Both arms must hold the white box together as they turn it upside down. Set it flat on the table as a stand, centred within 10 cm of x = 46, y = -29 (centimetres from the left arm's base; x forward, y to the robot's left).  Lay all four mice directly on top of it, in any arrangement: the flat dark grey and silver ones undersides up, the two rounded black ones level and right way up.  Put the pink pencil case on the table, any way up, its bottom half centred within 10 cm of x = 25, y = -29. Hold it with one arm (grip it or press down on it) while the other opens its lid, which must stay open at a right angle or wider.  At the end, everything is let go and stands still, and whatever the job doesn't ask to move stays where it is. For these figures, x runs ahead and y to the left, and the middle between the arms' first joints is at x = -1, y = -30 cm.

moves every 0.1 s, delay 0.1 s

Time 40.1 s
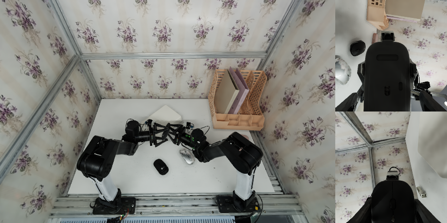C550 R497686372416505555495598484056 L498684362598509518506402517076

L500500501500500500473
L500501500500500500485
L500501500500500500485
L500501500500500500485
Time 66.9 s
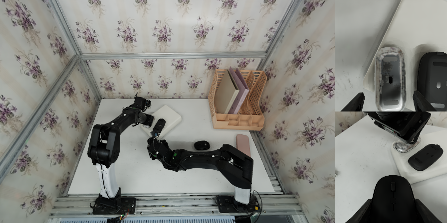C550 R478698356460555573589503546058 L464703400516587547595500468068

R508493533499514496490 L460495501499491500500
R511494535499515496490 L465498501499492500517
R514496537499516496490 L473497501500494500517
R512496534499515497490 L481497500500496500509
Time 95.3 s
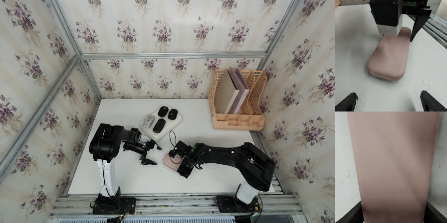C550 R523724328487599508551500586075 L486718344589541479477500403089

R495500501
R495500500
R496500500
R497500500
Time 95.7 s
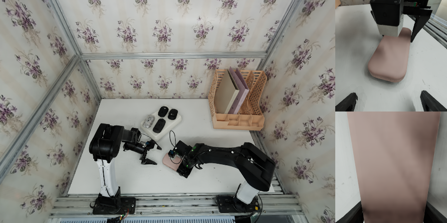C550 R522724328486599508550500587075 L486718344589541479477500403089

R498500500
hold
hold
hold
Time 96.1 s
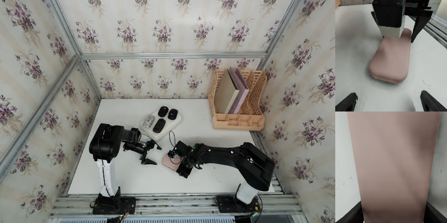C550 R521724328486599508549500587075 L486718344589541479477500403089

hold
R499499501500501500514 L503501499
R499499501500501500512 L507502498
R499497500500500500510 L513503497500499501500
R500495500 L518504495
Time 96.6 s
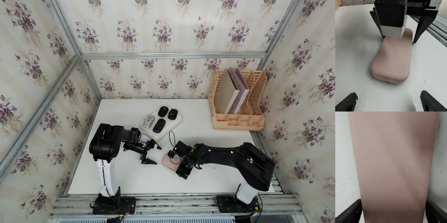C550 R521724328486599508548500587087 L486719345589541480478500403089

R500494500 L521504493
R501493499 L520500497
R502494499 L515497501503498499500
R503495498 L512497503503497499500
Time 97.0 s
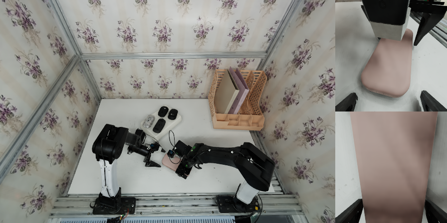C550 R521724329485599508548500588087 L492722342588542478477497403089

R503495498 L510497502503498499500
R502495499 L510498501503498499500
R502495499 L509497501503499499500
R502495499 L507500500
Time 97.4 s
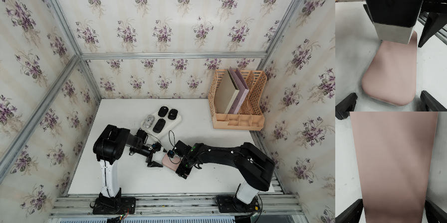C550 R521724328486599508548500588087 L494723342589542480479497402089

R501495499 L504501501
R501495500 L503503500
R500495501 L502504498
R499496501 L501505497
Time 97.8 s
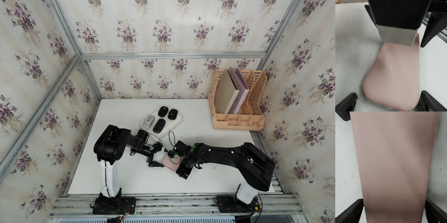C550 R522723328487599507548500588087 L496723343589541481479499402089

R499498501 L501505496
L501504496
L501503495
L501503495
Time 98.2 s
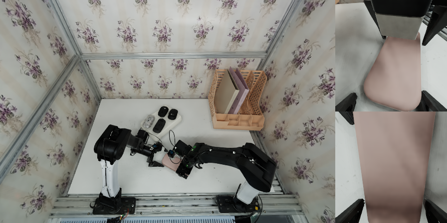C550 R521722328486599508548500588087 L496723343589541481479500402089

L501503495
L501502497
hold
hold
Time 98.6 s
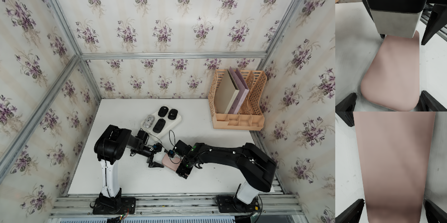C550 R521722328486599508548500588087 L496724342589541481479499402089

hold
hold
R500500500500500500495 L499501499500500501495
R500500500500500500495 L499501499500500501495
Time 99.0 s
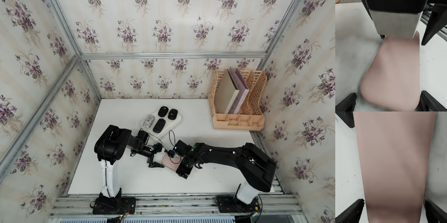C550 R521722328486599508548500588086 L496724342589541481479500402089

R500500500500500500494 L499501499500500501494
R500500500500500500494 L499500500500500501494
R500500500500500500494 L500500500500500501494
R500500500500500500494 L500500500500500501494
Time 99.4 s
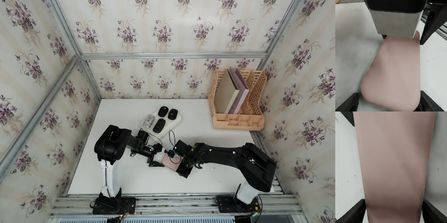C550 R521722328486599508548500588077 L496724342589541481479500402080

R500500500500500500494 L500500500500500501494
R500500500500500500495 L500500500500500501494
R500500500500500500495 L499500500500499501494
R500500499500499500507 L499500500500499501494
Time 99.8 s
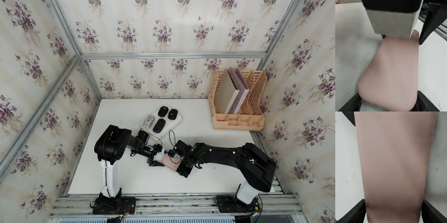C550 R521722328486599508549500587075 L496724342589541481479500402073

L499500501500499501494
L500500501500500501495
L500500501500500501507
R500499500496499502500
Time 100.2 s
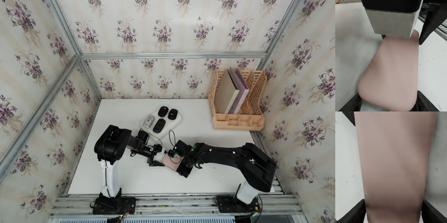C550 R521722328486599508549500587075 L496724342589541481479500402073

R500498500493499504500
R500496499487499507500
R499494499482499510500
R499493498478500511500 L500501501503501499500
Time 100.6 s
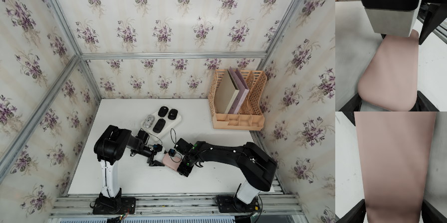C550 R522721329482598503548506588076 L496723342589542481480497402073

R499494498477500512500 L500502501504501499500
R500496498477499511500
R500497498477499511500
R500497497476499511500
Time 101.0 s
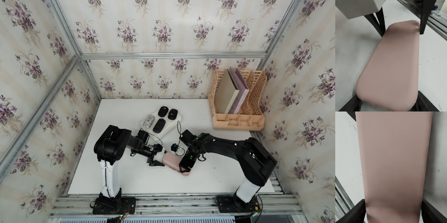C550 R522718330470594483547530583076 L496724343589542482480500402072

R501497497476498511500
R501497497477498511500
R501498497477498511500 L500500498
R500498497481499510500 L500500497
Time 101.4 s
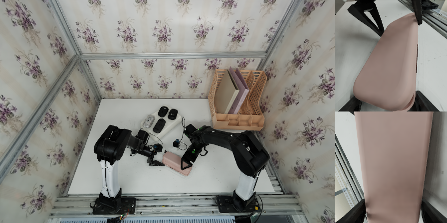C550 R522717331461584463542552574075 L496724343589543482480501402072

R500499496484499508500 L500500497
R499500495489499506514 L500500497
R498501496492499504514
R499502495493500502509
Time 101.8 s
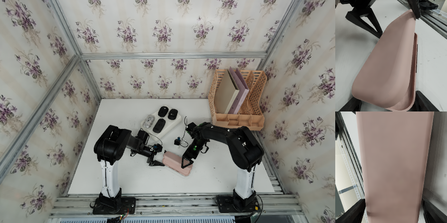C550 R522716332455577455537562569085 L496724342589542482480501402072

R502504494493501500500
R503505494492501499500
R504506494492501498500
R507499501494501498500
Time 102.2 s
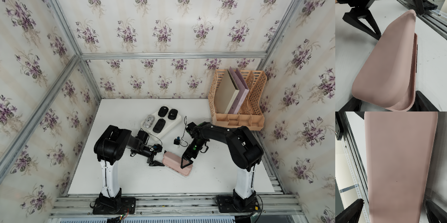C550 R521715331454575453534564569089 L496724342589542482480501402072

R510489509496501499500
R508482510505501496500
R505481505512500492500
R503484494518500488500
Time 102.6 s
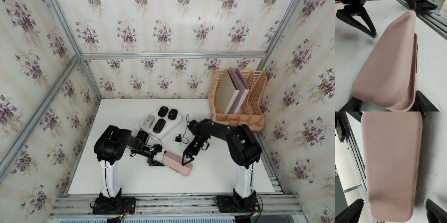C550 R523713335453575453537565567089 L496724342589542482480501402072

R500482490523500486500
R499486491526501485500
R499490496527503484500
R500498500527505484500
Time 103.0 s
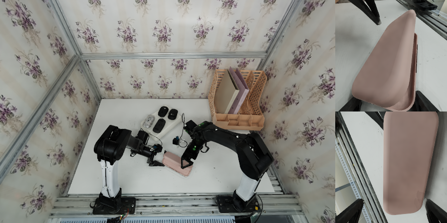C550 R522707330464587467539547579089 L496724342589542482479501402072

R501501502528506484500
R501504504529507485500
R500503506531507486500
R499502507532507487500
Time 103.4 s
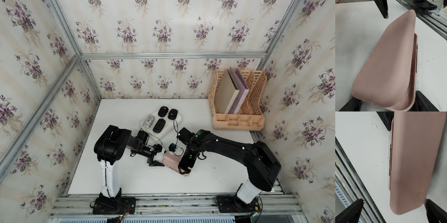C550 R521708325479597487543521588089 L496724342589542482479501402072

R499501509533507488500
R499505511533507489500
R500508514533507489500
R501504516526507494500
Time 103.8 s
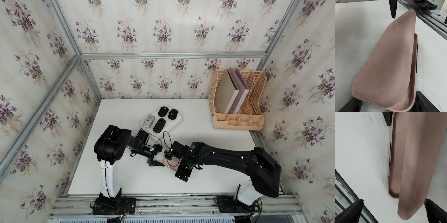C550 R520711322493599511542493591089 L496724342589542481479500402072

R502505520523507496500
R504508521519507496500
R504510519518506496500
R502509516516504497500
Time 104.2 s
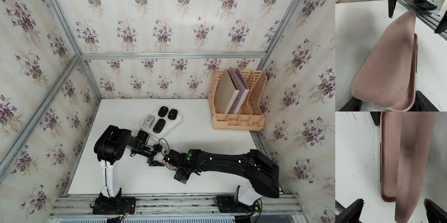C550 R520713324500596527543476587089 L496724342589542481479500402072

R502505516513503499500
R503501517510503500500
R503500518509503501500
R504500517508503501500
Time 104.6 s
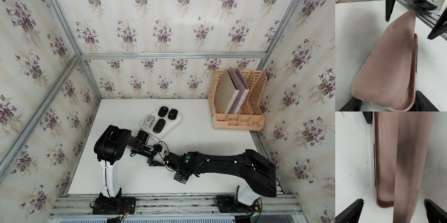C550 R521715325502595532542470585089 L496724342589542481479500402072

R504500515507503500500
R503500512507502500500
R502499510507502500500
R502499510507502500500
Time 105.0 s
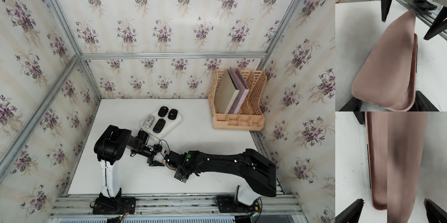C550 R521716327502594533543470585089 L496724342589542481479500402072

R502499509507502500500
R502499509507502500500
R502499508506502500500
R500499506504501500500
R499499504
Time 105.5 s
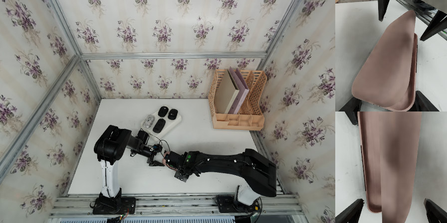C550 R522716329503593537544465583089 L496724342589542481479500402072

R499499502
hold
hold
hold
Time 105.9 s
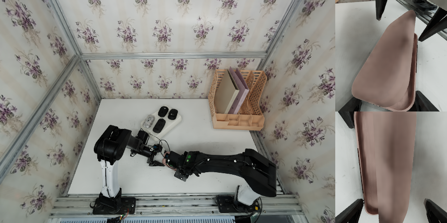C550 R522716330503592539544464582089 L496724342589542481479500402072

R502496502
R504492505
R507484511
R509476516
R511469524
R511465529501497503500
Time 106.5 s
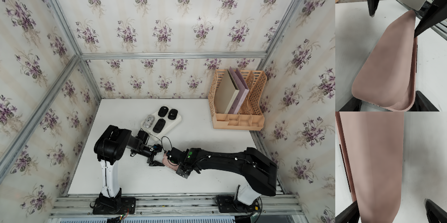C550 R526714334506592538546463581089 L496724342589542481479500402072

R514472533500497503500
R516481535500496502500
R511487526500495502500
R507494524500494502500
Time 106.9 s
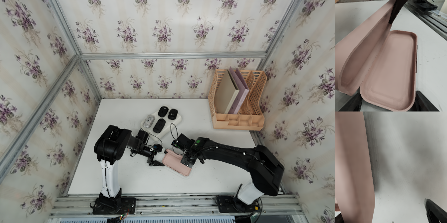C550 R532709345507592538548463580089 L496724342589542481480500402072

R503498525500494503500
R501501524501494504500
R501504524501496503500
R496503515501495503500
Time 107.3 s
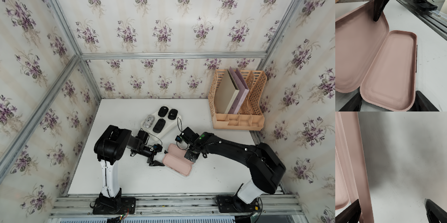C550 R537709352506592538547464580089 L496724342589542481480500402072

R493502506500495503500
R489494496499496504500
R487488488497497504500
R484476480493497505500 L500500500500500500518
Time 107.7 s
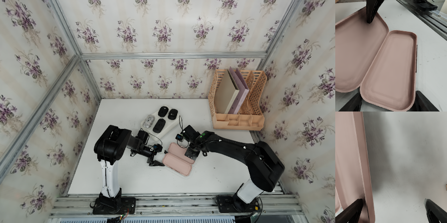C550 R537710354505592539546463581089 L496724342589542481480500402072

R481464475491498507500 L500500500500500500518
R482456478490499510500 L500500500500500500511
R488455479489499510500
R493463481488499508500 L495499501
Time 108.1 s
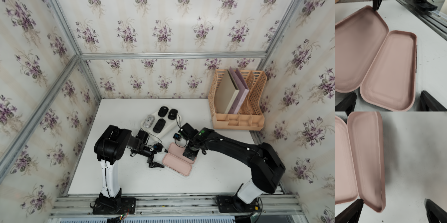C550 R532702350501594533546470584089 L496724342589542481480500402089

R495469482489499507500 L491497502
R498480485491499505500 L485494503
R500486488494500504500 L479490505
R499490491496500504500 L477485506
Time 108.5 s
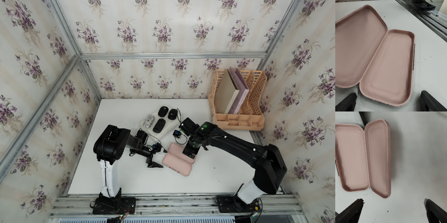C550 R531695347497597525546479586089 L494723342589542481479499402089

R497489494498500504500 L478482503
R496489496499500505500 L485484500
R496488497499499505500 L489481498
R496489498500499504500 L492480499
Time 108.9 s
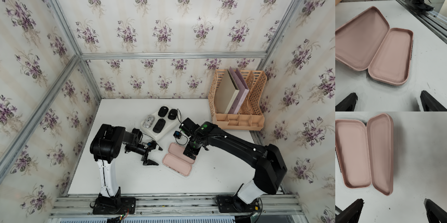C550 R532695346497597523547481586089 L487721344589542481480498402089

R497491499501500503500 L493478501
R498496499 L493477504
L494480503
L495481503
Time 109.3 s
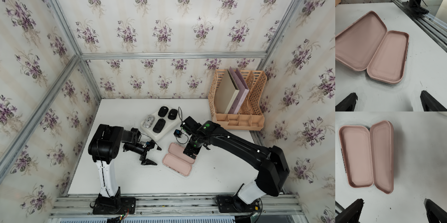C550 R531692346494597523547482586089 L486717343589542480479497402089

L495482503
L495481504
L495481505
L496484504
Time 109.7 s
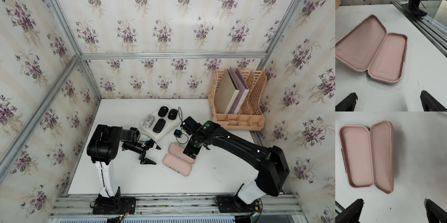C550 R531692346494597523548482586089 L485715343589541479478497402089

L497486503
L497488503
L497489504
L498489504503499500500
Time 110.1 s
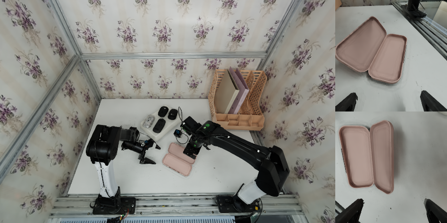C550 R531692346494597523548482586089 L484714343589541479478497402089

L498489505503499500500
L498491504
L499495503
hold
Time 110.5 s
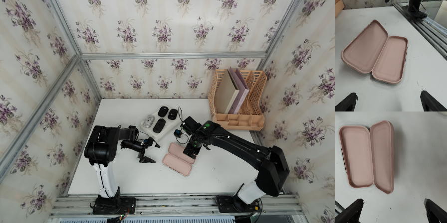C550 R531692346494597523548482586089 L484711344589541481479499402089

hold
hold
hold
hold
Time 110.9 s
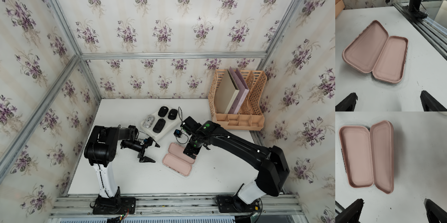C550 R531692346494597523548482586089 L484711345589541481479499402089

hold
hold
hold
hold
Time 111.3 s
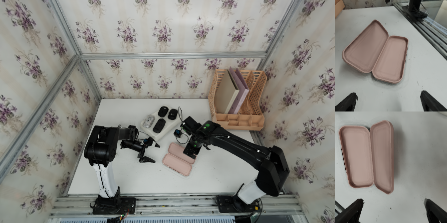C550 R531692346494597523548482586089 L484711345589542481479499402089

hold
hold
hold
hold
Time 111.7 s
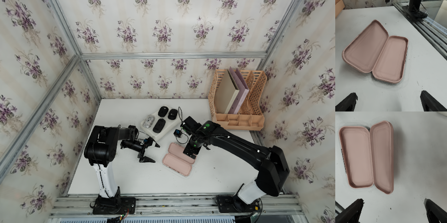C550 R531692346494597523548482586089 L484711345589542481479499402089

done
